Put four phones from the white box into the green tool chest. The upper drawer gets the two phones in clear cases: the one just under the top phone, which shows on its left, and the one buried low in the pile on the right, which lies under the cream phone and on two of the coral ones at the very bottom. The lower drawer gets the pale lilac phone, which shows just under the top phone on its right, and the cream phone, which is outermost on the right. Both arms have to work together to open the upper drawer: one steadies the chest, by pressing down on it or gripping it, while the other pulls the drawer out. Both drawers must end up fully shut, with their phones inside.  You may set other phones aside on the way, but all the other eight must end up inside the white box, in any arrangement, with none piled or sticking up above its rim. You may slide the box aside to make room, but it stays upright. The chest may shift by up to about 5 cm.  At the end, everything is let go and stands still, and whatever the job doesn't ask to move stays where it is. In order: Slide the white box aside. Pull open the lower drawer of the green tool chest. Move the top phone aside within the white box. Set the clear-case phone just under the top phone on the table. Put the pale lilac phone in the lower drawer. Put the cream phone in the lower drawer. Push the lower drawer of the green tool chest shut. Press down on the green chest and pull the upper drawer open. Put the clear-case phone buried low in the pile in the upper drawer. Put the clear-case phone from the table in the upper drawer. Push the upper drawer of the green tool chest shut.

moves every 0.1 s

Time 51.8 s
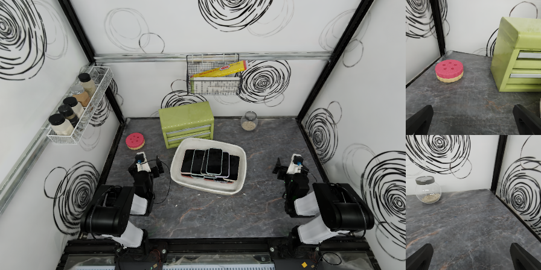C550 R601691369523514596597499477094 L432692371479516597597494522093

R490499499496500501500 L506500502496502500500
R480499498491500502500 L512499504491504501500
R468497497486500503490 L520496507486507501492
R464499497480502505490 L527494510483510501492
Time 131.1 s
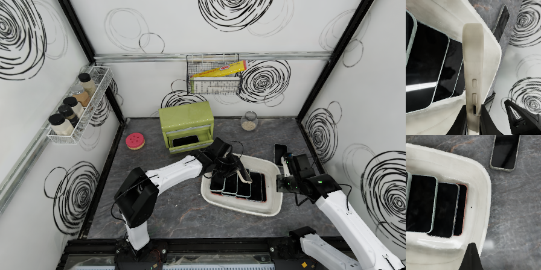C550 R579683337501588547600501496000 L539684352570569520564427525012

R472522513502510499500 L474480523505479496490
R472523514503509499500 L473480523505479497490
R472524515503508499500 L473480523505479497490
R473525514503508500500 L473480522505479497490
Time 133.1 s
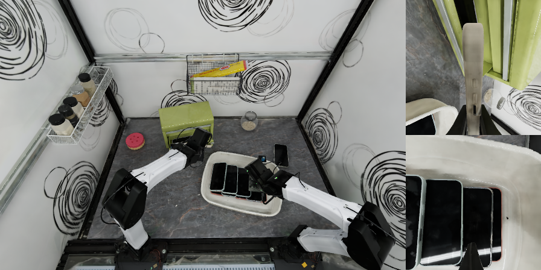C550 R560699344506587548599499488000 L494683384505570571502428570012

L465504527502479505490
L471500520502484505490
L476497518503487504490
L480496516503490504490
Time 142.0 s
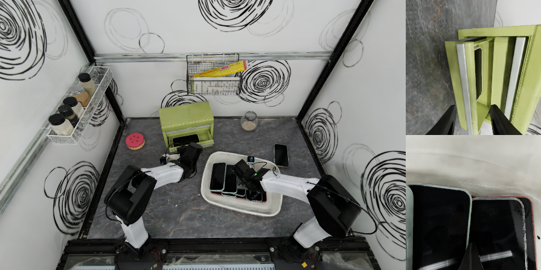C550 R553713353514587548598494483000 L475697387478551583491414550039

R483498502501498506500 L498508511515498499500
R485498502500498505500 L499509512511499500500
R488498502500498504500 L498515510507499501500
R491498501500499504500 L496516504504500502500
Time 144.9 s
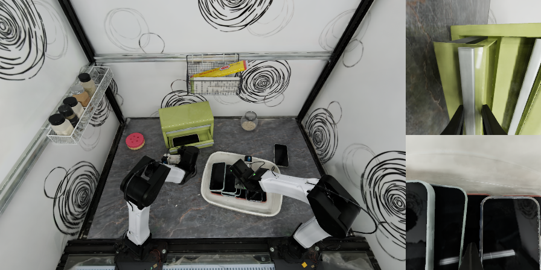C550 R549711352508587548599499485000 L474704396477539589491408538020

R509474498 L496499515
R508468498 L495499517
R509468495 L495499516
R511463492497500499500 L495499518
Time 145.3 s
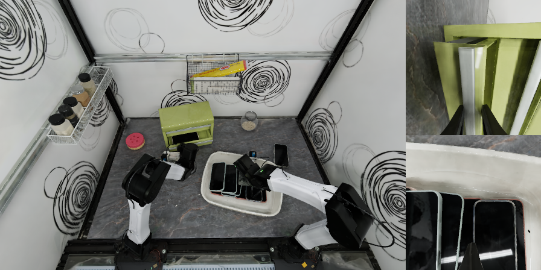C550 R551699352507586550599501485000 L472704401477539589491408538020

R509471493 L496499515
R509474492497500499500 L496498516
R509479491496500498500 L495499516
R508477492496500499500 L495498518
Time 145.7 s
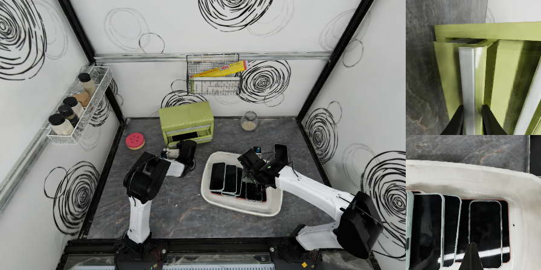C550 R554690351507586550599500485000 L471704405477539589491408538020

R505481495 L496498514
R504490496 L496499514
R502499496497499499500 L496498515
R501502498 L495498516
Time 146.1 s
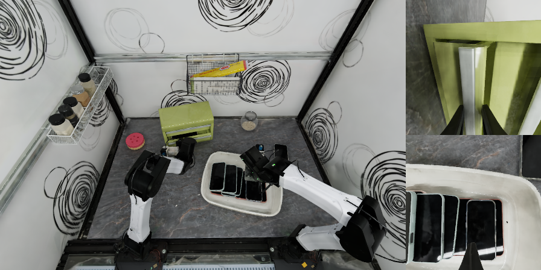C550 R555686350508587549599499485000 L470704409477539589491408538020

L496498515
L496499513
R498501501 L497499511
R498500501 L497499511
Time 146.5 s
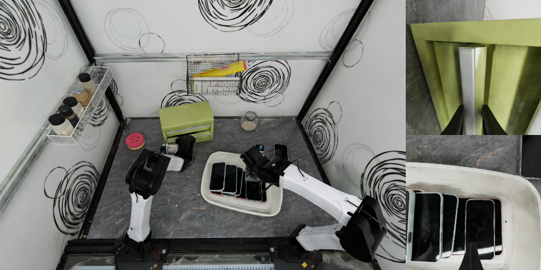C550 R555686349508587549599499485000 L470704412477539589491408538020

R498500501 L496499512
R498501501 L497499512
R498502500 L497499509
R499502500 L498499506
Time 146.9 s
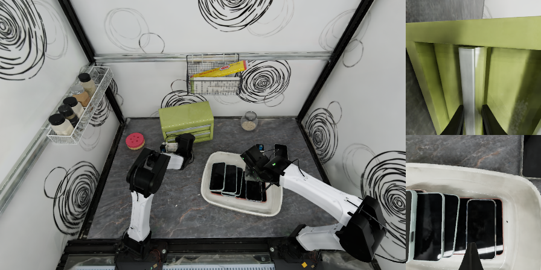C550 R555686350507587548599500486000 L469704414477539589490408538020

L498499504
L499499504
L499499504
L499499504
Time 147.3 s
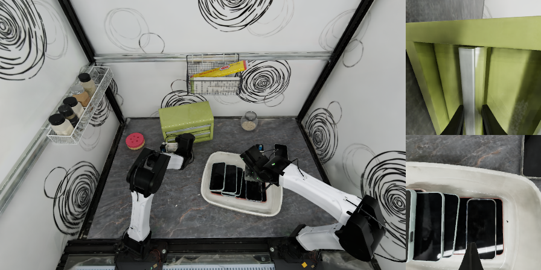C550 R555686350508587548599499486000 L469704414477539589490408538020

L499499503
L499499503
L499499503
L499499502
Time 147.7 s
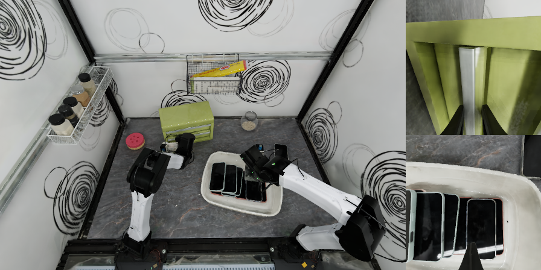C550 R555686350507587548599499486000 L469704415477540589490408538020

L498499502
L498499501
L499499501
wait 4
L499499500500500501531
L499499500500500501531
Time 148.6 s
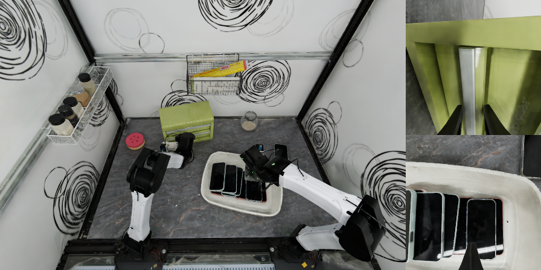C550 R555686350507587548599499486000 L469706415477542588492409541036

L499499500501500500525
L500487504506499498500
L500487504506499497500
L500487504506499497500
R494497508501502505500 L502482495506499497500
R489494516503503510500 L505477486506499497500
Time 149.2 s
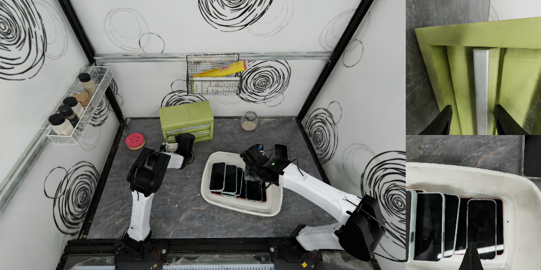C550 R554686350507588548599500485000 L469707414477543587493410543048

R481490527505504517500 L511468478509502498500
R475487535506505522500 L519461473510505498500
R477488529506504519500 L519474475506505500500
R473487531506504521500 L529485476505510502500
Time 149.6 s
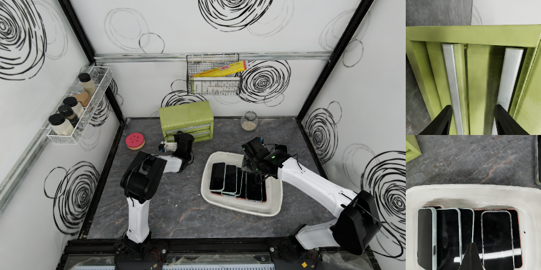C550 R550683359496586551597516481000 L470695410479533592492406532049

R471486532507504522500 L533479480509513502500
R476487528506504519500 L528486481507512503500
R474486531507504521500 L530486483509514503500
R472483534507504523500 L532486484511515503500
